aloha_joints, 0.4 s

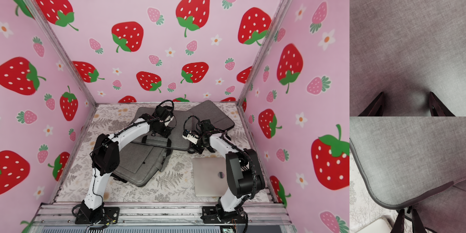R joints 12 96 59 -34 -19 -44, 339 -185 56, 25 38 -89, 85 -53 1, 13. L joints -37 130 112 -47 -1 -1, 438 -15 79, 35 -24 -90, -58 -82 0, 60. Camera -92 -88 879, 63 1 -78, 0 -100 -2
[-0.641, 2.264, 1.949, -0.818, -0.015, -0.020, 0.65, 0.202, 1.671, 1.024, -0.591, -0.330, -0.774, 0.14]

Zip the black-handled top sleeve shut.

[-0.642, 2.266, 1.945, -0.843, -0.018, -0.007, 0.65, 0.201, 1.664, 1.021, -0.600, -0.321, -0.759, 0.09]
